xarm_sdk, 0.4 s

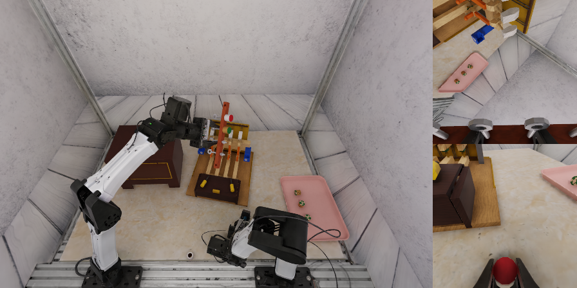R 205 -187 22, 86 -31 -41, -33 -94 2, 24. L 391 -67 352, 36 -78 -51, 69 -14 71, 49. Camera -129 -73 881, 67 1 -74, 0 -100 -1
right.set_servo_cartesian([204.9, -187.2, 22.4, 177.4, -66.1, -17.2])
right.set_gripper_position(218)
left.set_servo_cartesian([390.6, -67.4, 352.4, 125.8, 29.2, 44.2])
left.set_gripper_position(448)

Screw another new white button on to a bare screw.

right.set_servo_cartesian([202.8, -185.5, 17.5, 178.5, -64.2, -18.3])
right.set_gripper_position(461)
left.set_servo_cartesian([390.8, -67.5, 352.4, 125.7, 29.2, 44.2])
left.set_gripper_position(407)
